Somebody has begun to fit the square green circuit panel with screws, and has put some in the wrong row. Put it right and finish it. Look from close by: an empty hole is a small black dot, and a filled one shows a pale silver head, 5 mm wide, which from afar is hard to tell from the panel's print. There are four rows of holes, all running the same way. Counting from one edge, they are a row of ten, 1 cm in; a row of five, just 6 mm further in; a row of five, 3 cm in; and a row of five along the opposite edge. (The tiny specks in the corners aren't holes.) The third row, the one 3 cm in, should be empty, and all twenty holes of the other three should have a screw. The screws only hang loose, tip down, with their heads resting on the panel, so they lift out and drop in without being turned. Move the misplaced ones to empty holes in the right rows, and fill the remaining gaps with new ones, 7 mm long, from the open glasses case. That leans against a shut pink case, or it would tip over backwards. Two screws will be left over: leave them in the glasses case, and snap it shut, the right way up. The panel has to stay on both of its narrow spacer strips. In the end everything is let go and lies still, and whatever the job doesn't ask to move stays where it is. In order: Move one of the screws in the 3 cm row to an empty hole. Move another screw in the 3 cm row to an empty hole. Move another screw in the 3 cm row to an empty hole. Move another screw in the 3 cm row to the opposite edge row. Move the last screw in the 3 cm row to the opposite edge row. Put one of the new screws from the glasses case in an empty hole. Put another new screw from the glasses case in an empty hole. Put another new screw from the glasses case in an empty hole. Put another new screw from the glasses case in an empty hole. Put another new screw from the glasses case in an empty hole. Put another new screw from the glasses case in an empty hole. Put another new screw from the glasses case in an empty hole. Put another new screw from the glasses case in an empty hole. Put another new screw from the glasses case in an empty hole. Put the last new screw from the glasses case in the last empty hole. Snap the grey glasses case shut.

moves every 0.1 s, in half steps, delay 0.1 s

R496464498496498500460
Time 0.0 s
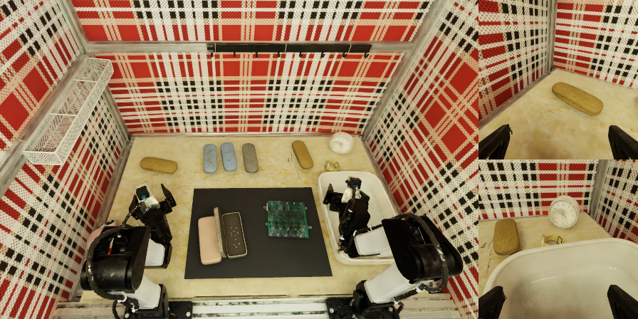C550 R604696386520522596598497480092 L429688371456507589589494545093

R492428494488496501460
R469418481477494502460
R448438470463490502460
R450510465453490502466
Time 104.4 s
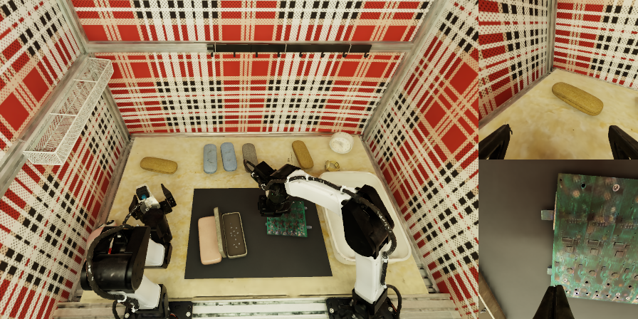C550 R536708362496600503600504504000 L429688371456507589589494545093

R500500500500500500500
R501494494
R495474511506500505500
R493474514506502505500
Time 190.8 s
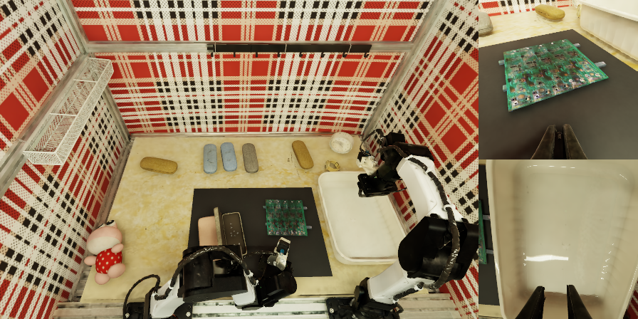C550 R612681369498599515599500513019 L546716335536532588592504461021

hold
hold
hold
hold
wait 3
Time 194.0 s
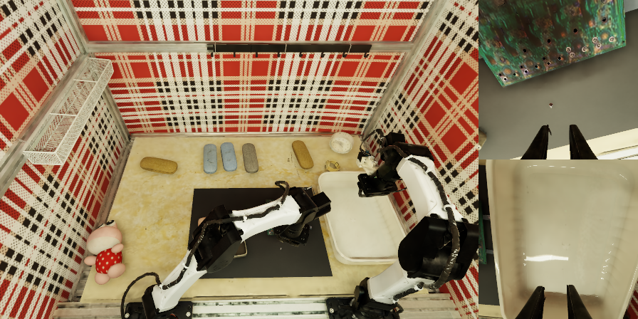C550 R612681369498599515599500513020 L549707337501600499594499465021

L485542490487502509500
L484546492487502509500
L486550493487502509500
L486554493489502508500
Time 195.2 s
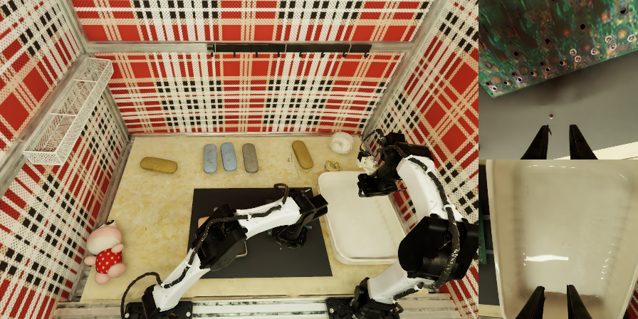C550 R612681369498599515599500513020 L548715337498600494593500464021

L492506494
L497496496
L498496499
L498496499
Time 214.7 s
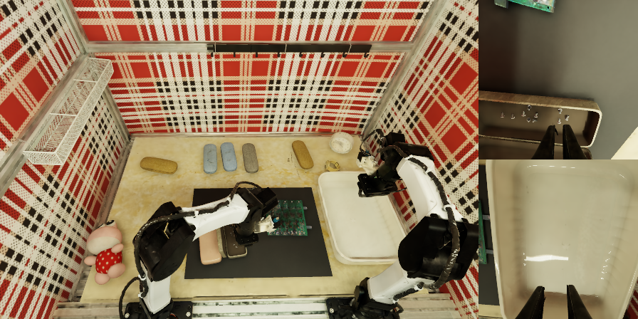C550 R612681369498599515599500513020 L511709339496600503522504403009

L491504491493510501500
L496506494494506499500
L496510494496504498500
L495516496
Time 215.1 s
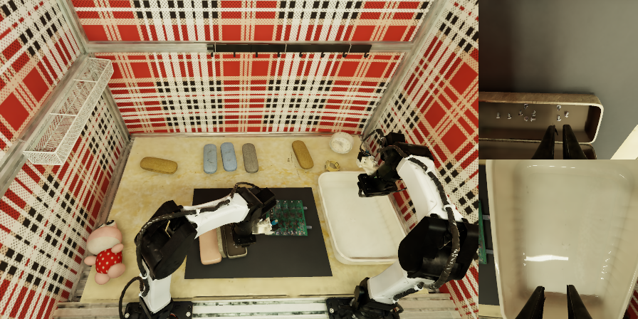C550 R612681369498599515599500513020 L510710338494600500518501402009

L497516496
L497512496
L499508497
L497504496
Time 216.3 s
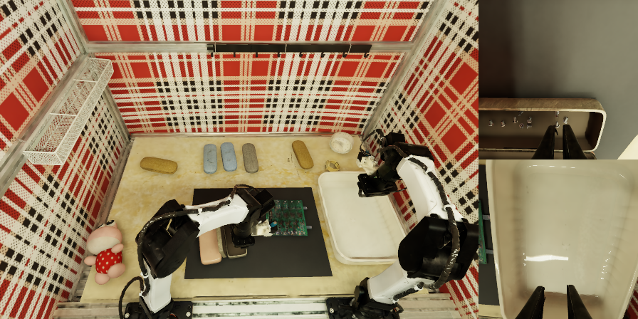C550 R612681369498599515599500513020 L509713338495600499517500401009

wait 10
L499504502
L498510504
L498514504
L500516504
L502518505
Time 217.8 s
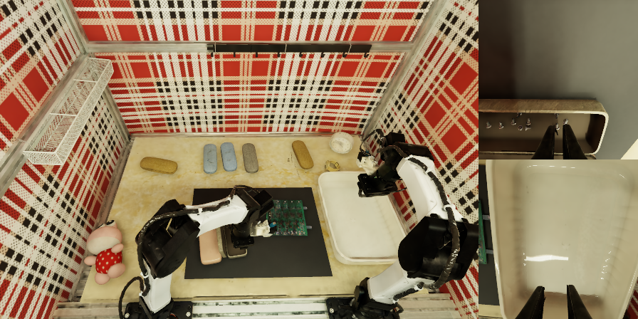C550 R612681369498599515599500513020 L509714338495600499517499402009

L502518505
L502516505
L501512503
L500512500
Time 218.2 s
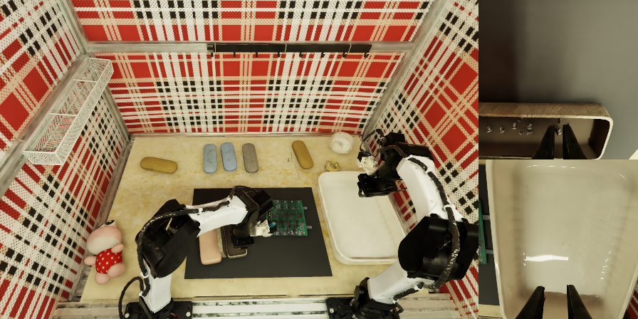C550 R612681369498599515599500513020 L509715339496600500517500402009

L500512500
L498512499
L498512499
L498510499
L498508499
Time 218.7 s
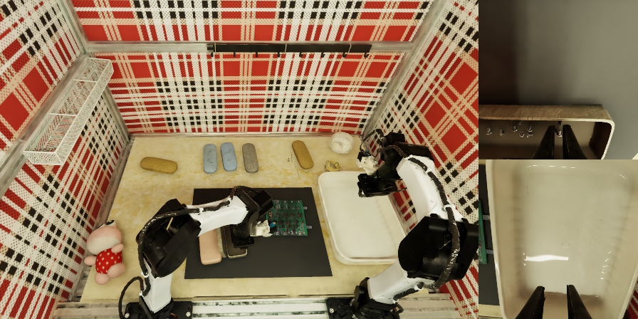C550 R612681369498599515599500513020 L509715339496600499517500401009

hold
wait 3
L500504500
L499512502
L499514502
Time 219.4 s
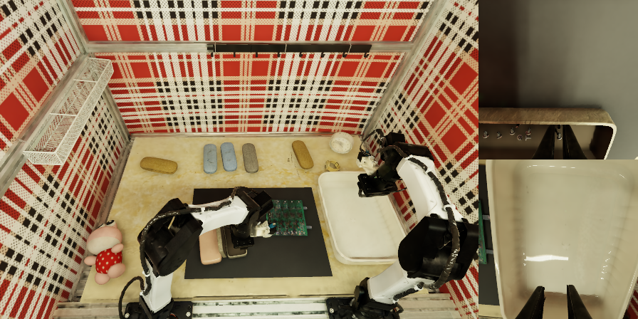C550 R612681369498599515599500513020 L509716339496600499517500401009

L498514499
L498508499
L499502502
hold
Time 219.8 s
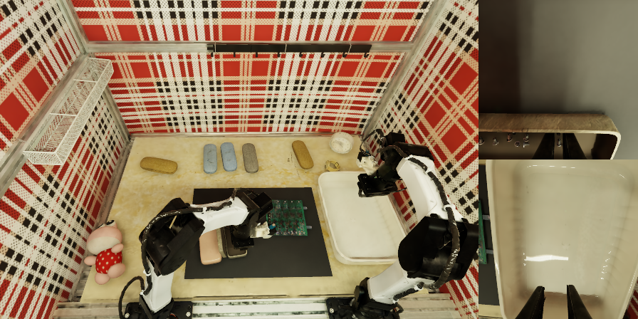C550 R612681369498599515599500513020 L509718339495600499517499401009

hold
L500500500500500500495
L500500500500500500495
L498500499500500500495
hold
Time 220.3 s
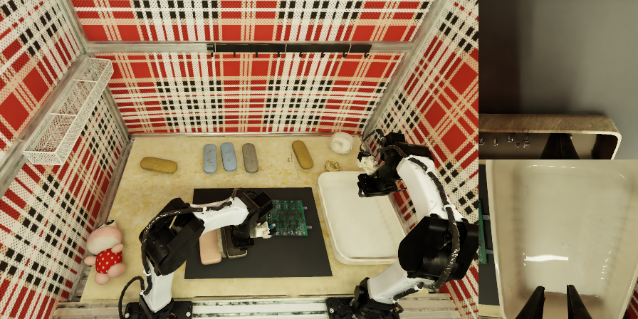C550 R612681369498599515599500513020 L509718339495600499517500401001

hold
hold
L498500499500500500507
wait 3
L505478504505500494500
L509456509510500489500
L512440512514500485500
L515428514518500482500
L522410509521490475500
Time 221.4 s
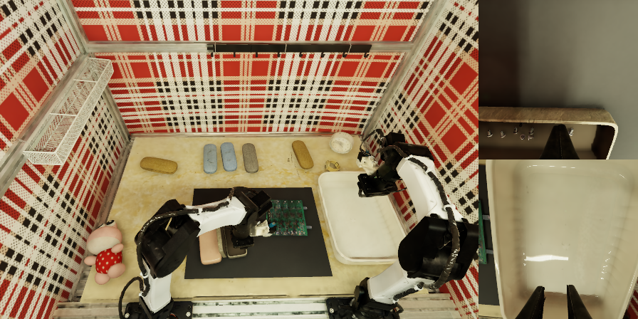C550 R612681369498599515599500513020 L509714340499600502517502401001

L527400504526482470500
L534414499528474465500
L541432498528468460500
L550458498528466460500
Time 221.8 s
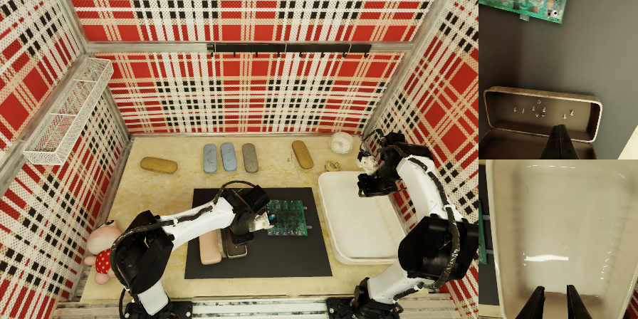C550 R612681369498599515599500513020 L511703339512598514524510404001

L558472504529464458500
L566474510533462456500
L571470514537460451500
L575462519539458448500
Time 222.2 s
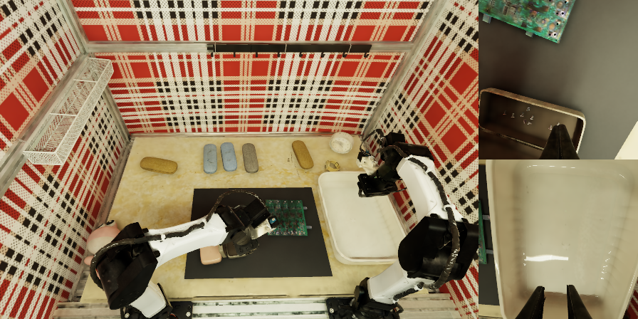C550 R612681369498599515599500513020 L516703336522594526539516409001

L578458522540458446500
L579454525539458443500
L579452525539458443500
L577450524539456441500
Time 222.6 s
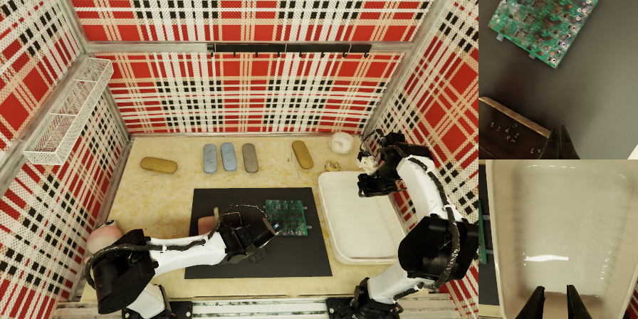C550 R612681369498599515599500513020 L524705334532584543554521419001

L578450522539456441500
L574456522537456442500
L568460520537456442500
L564460520537456442500
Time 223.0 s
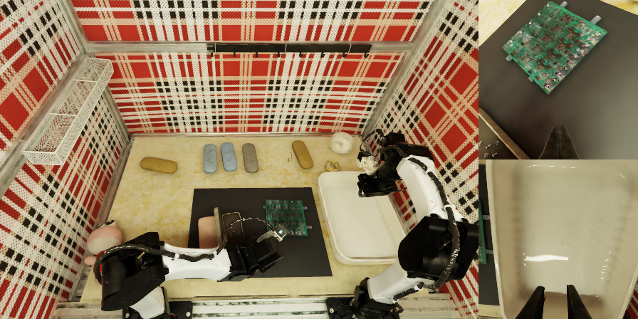C550 R612681369498599515599500513020 L534705334538567563571522433001

L563460517538456440500
L557466516536456440500
L550472515537456438500
L540478515531464446500
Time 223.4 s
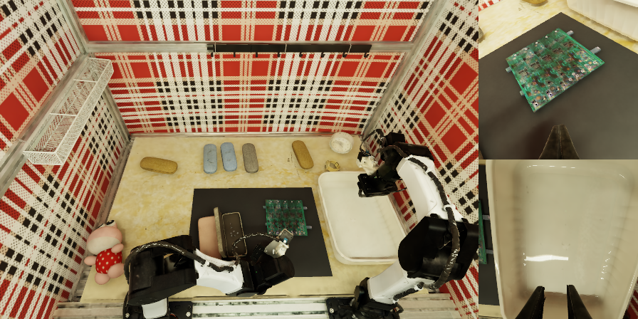C550 R612681369498599515599500513020 L542707334538549578584517449001

L533480514524470451500
L523486511516478461500
L518492509511484468500
L515500505508490475500
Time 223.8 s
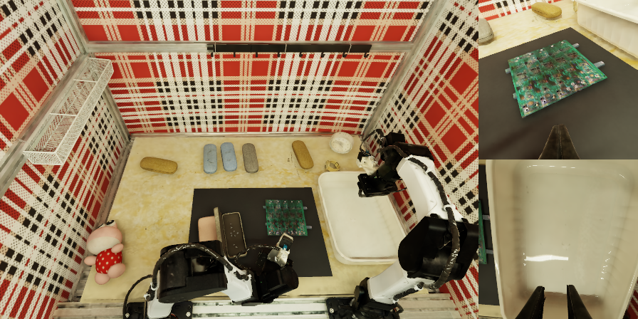C550 R612681369498599515599500513020 L544711335535539585590512458001

L514492502506494478500
L512494499505494480500
L512494499504494482500
L512500499505496485500
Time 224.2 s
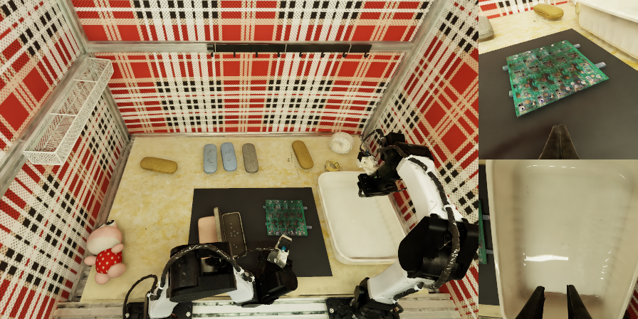C550 R612681369498599515599500513020 L545713336535536586591509459001

L510504498504496487500
L510502498504496487500
L510500498503496488500
L510498498503496488500
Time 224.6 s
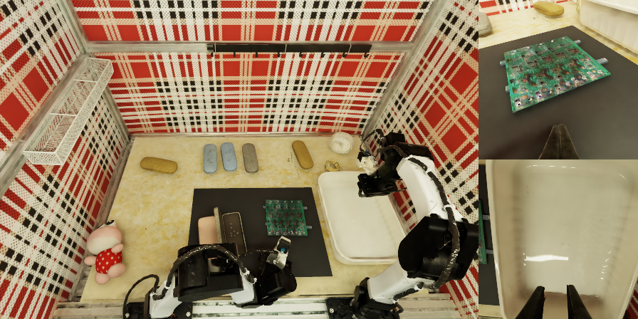C550 R612681369498599515599500513020 L545717336535535587591508460001

L510494498503496488500
L510490498503496488500
L510486498503496488500
L510486498503496488500
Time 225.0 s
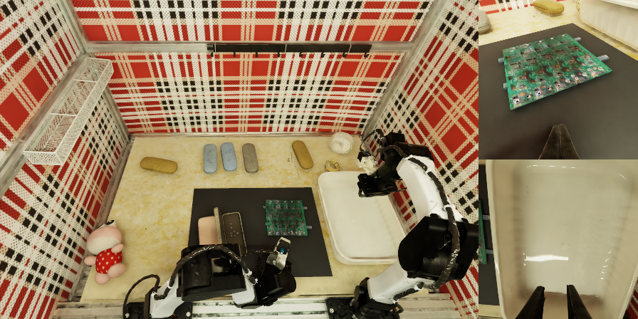C550 R612681369498599515599500513020 L545718336535535587591508460001

L508486497503496488500
L508486497503496488500
L507488499503498490500
L506490501501498494500
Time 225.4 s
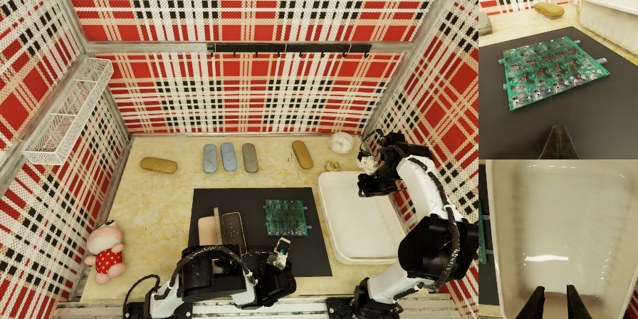C550 R612681369498599515599500513020 L545717335536533587592505460001

L504494502
L504496500
L504496500
L504498500
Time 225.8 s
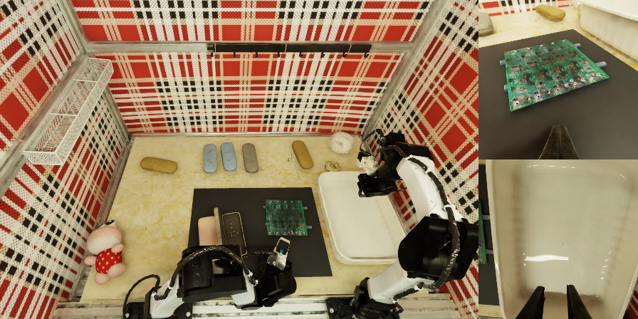C550 R612681369498599515599500513020 L546716336535532588592504461001

hold
hold
hold
L500502500500500500521
L500502500500500500521
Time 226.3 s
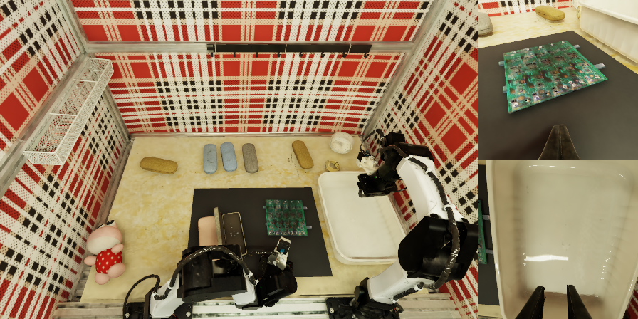C550 R612681369498599515599500513020 L546716336536532588592503461009

L500502500500500500512
hold
hold
hold
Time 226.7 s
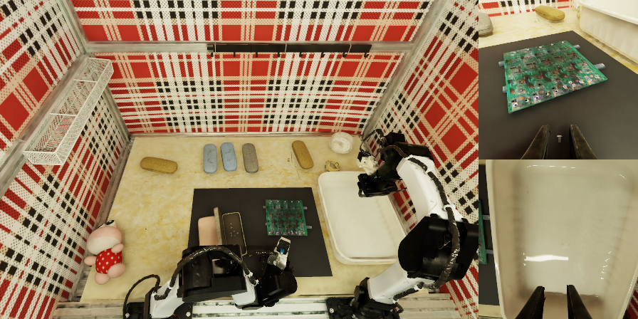C550 R612681369498599515599500513020 L546716336536532588592503461021

hold
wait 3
L500470500495500502500
L500442500489500504500
L501432498476500508500
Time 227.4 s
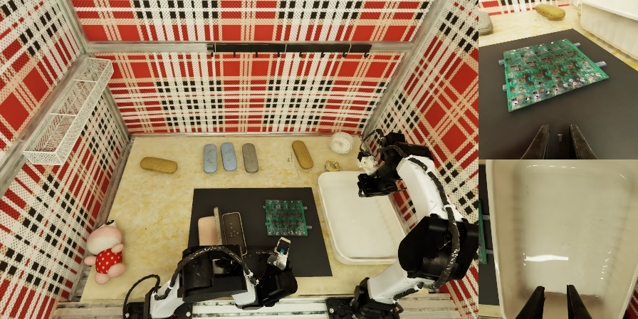C550 R612681369498599515599500513020 L546716336535534588592505462021

L503434499463500511500
L495472496453502519500
L480512495447502532500
L469534491442502537500
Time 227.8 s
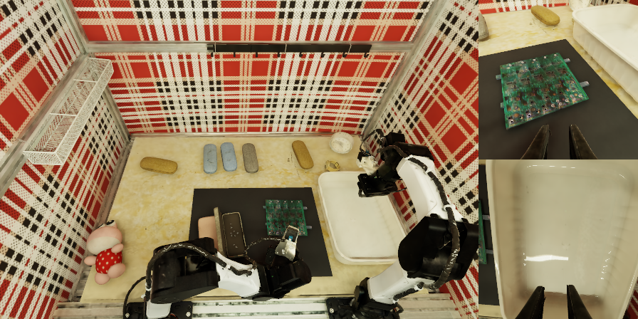C550 R612681369498599515599500513020 L551702336535544582592498462021

L467532486441504536500
L470522483440502531500
L471516482441502529500
L472516480441502529500
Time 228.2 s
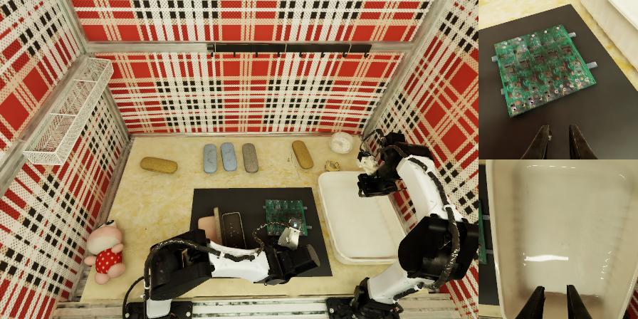C550 R612681369498599515599500513020 L550704337528568568592500462021

L470524479440502531500
L467534477440502533500
L464532474437502534500
L465526472438502532500
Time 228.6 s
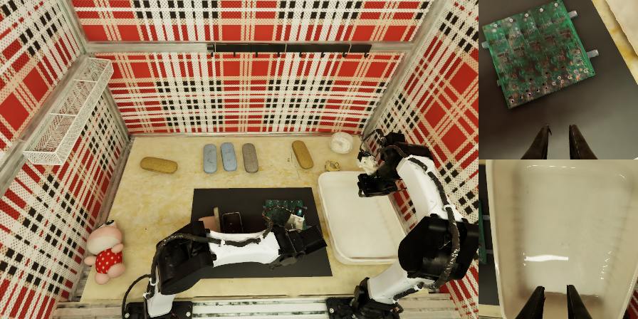C550 R612681369498599515599500513020 L551703337520586547592499462021

L466520470439502530500
L464518469439502530500
L462518468438502532500
L462520468436504531500
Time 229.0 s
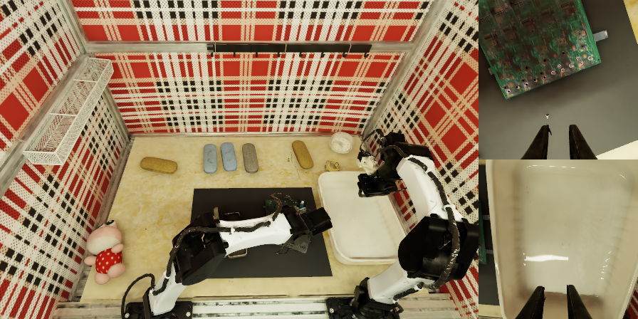C550 R612681369498599515599500513020 L551704338512596527593498463021

L462522468436504531500
L459532469447506528500
L458536468457506524500
L458532467468506520500
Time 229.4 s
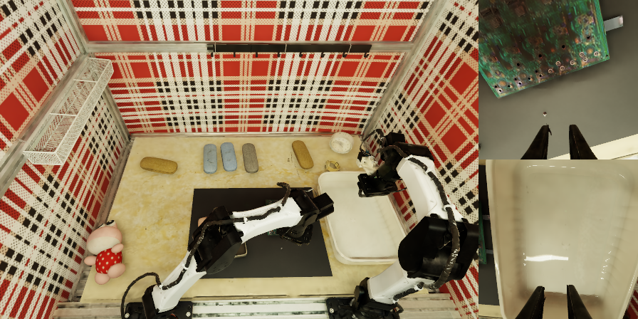C550 R612681369498599515599500513020 L552708339504600505593498464021

L470524474478504514500
L479516483485504508500
L481514489488502507500
L479518492488502506500
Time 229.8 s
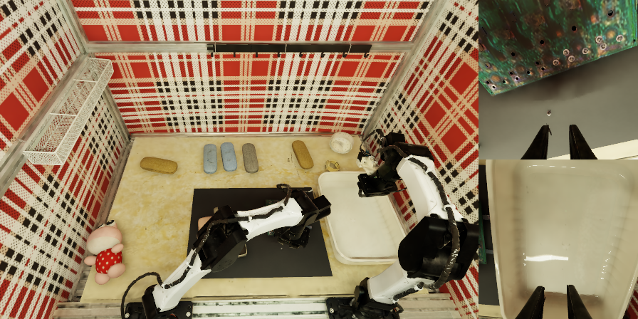C550 R612681369498599515599500513020 L550712337499600497593500463021

L481522493488502506500
L480524495490502506500
L481526493490502506500
L480522490490502506500
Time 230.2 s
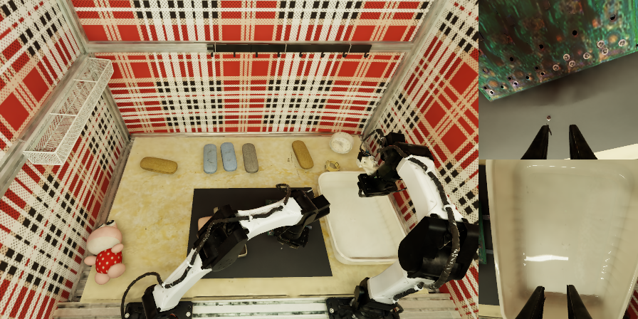C550 R612681369498599515599500513020 L550713337500600497593499463021

L478516490490502506500
L478512490490502506500
L478510490490502506500
L479510488489502508500
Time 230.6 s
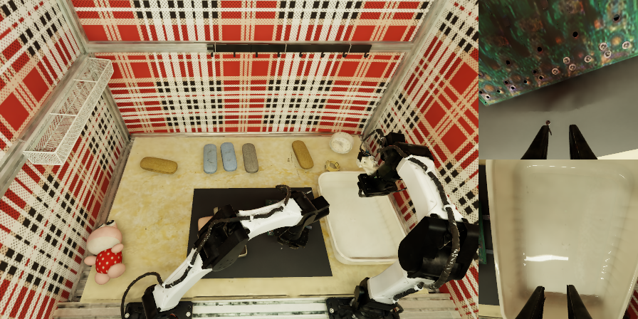C550 R612681369498599515599500513020 L550715337500600497593499463021

L481508489490502506500
L483506489493502505500
L488502492496502505500
L492498494
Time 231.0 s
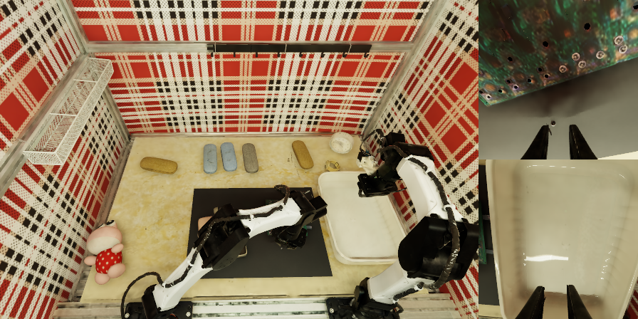C550 R612681369498599515599500513020 L548716337497600494593500462021

L498496499
L500496500
L504496502
L504496502
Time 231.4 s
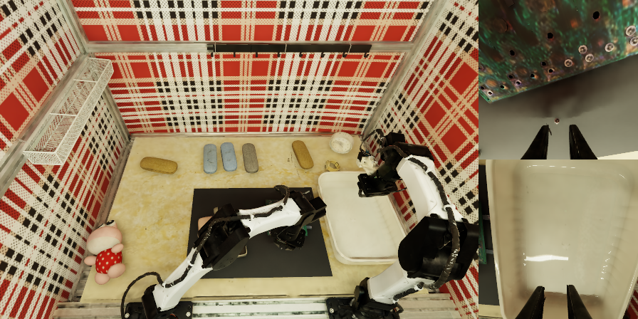C550 R612681369498599515599500513020 L547716336496600492592501462021

L504496502
L504496502
L504496502
L504496502
L504496502
L504496502
L504498502
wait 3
L499504502500500500495
L498510504500500500495
L497514507500500500495
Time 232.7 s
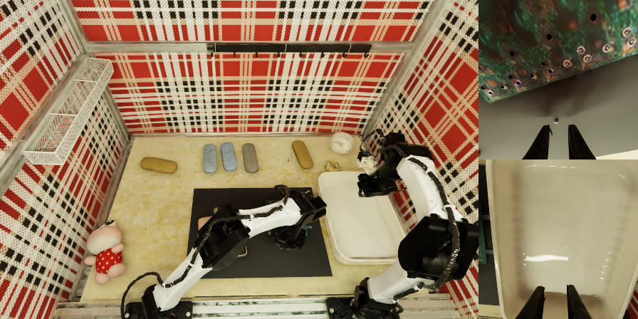C550 R612681369498599515599500513020 L547716336496600493592501462018

L497516507
L495516506
L494516504
L493516501
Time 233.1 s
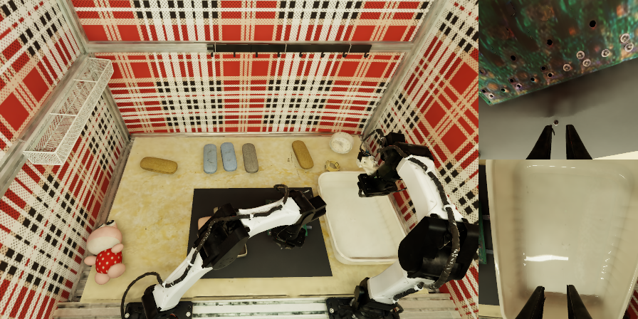C550 R612681369498599515599500513020 L548716337497600493593500462015

L493516501
L493516501
L496512500
L497508501
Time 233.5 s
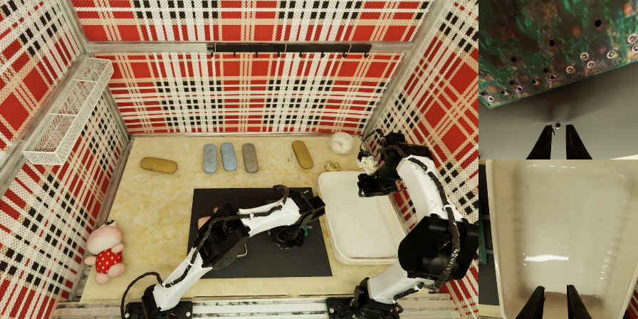C550 R612681369498599515599500513020 L547717337497600493593500462015

L498506499
L498506499
L498504499
hold
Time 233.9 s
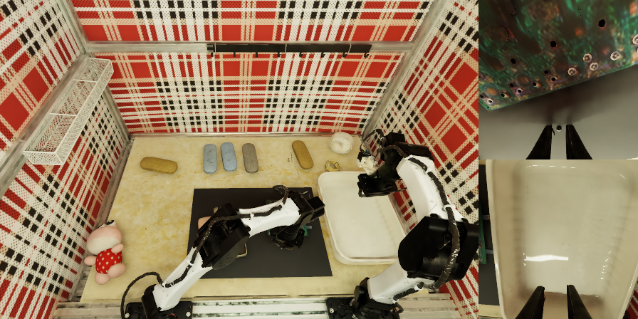C550 R612681369498599515599500513020 L547718337496600493592500462015

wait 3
L500506500
L499512502
L499514502
L499510502
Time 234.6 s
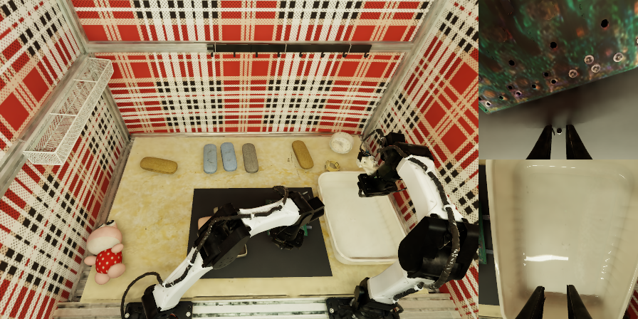C550 R612681369498599515599500513020 L546719337496600492592501462015

L502504501
hold
hold
L502500501501500498495
L502500501501500498495
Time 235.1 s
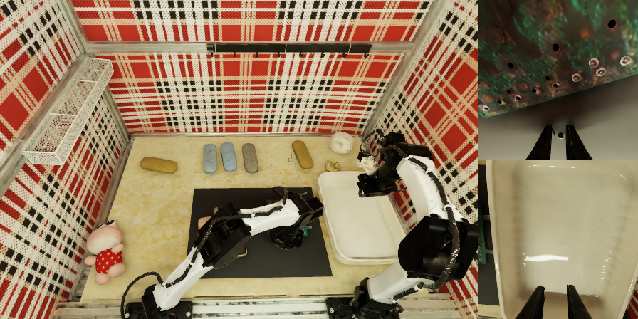C550 R612681369498599515599500513020 L546719337496600492593501462014

L501500503502500501495
L499500502502500501495
L499500502502500501495
L497500501502500501495
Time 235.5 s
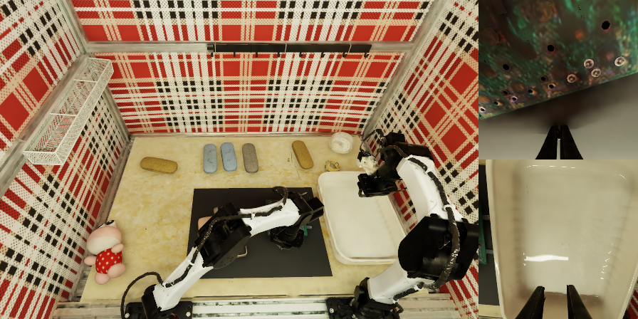C550 R612681369498599515599500513020 L547719337497600492593500462004

hold
hold
hold
L497500501502500501507
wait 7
L501480503504500497500
L505460507506500492500
L507452508509500491500
L507442508510500489500
L509416513525496485500
L512394517540492482500
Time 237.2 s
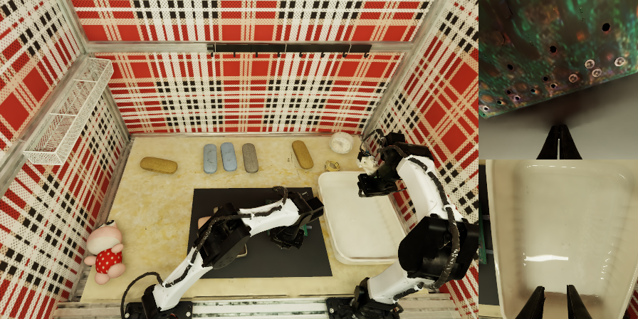C550 R612681369498599515599500513020 L547719338497600494592500462003

L513396524552490479500
L520408527558488477500
L522436533560486478500
L522454542560482478500
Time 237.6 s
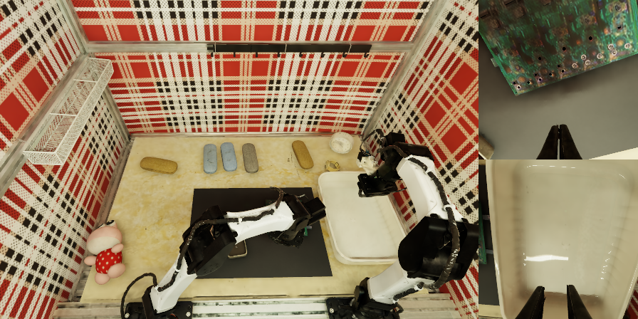C550 R612681369498599515599500513020 L546709339503599515593503464003

L521462548562482477500
L527456551563482475500
L532446553565482471500
L534440554567484468500
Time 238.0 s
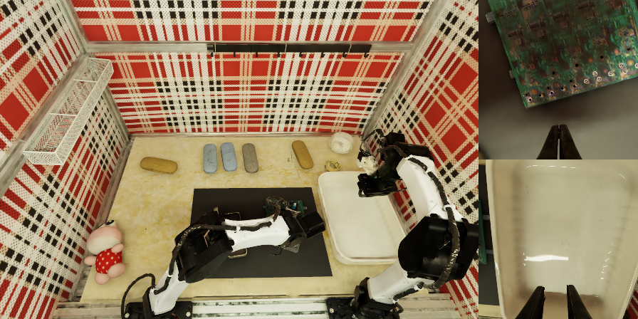C550 R612681369498599515599500513020 L545711342503592539595510469003

L532438553568484469500
L530438552568484469500
L534436550569482467500
L531434546568482466500
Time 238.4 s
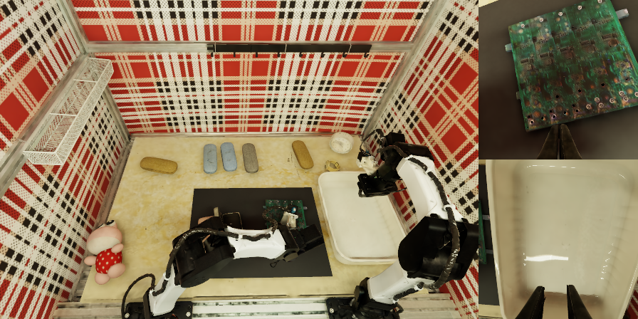C550 R612681369498599515599500513020 L546712347505577563596513476003

L530438543563484466500
L528446538560486469500
L527464526543490474500
L524480514529494481500
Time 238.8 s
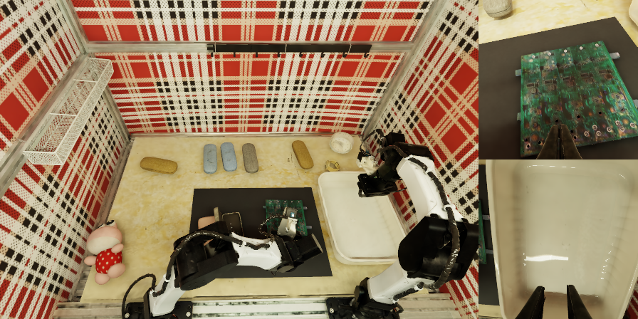C550 R612681369498599515599500513020 L547710352508557581598509484003

L522488506518496486500
L517492502511498490500
L515494501509498491500
L514498498508498493500
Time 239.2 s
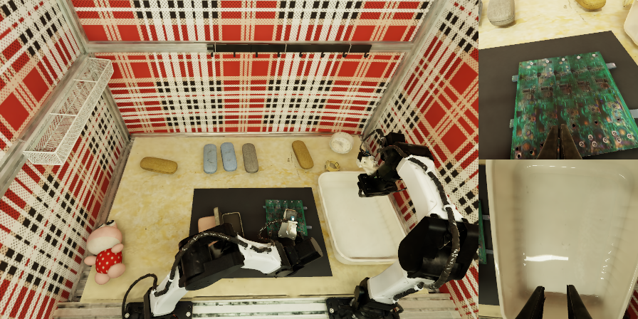C550 R612681369498599515599500513020 L549711353509551586599506486003

L512502497507498495500
L513504495505498494500
L511500496505500494500
L510494498505498494500
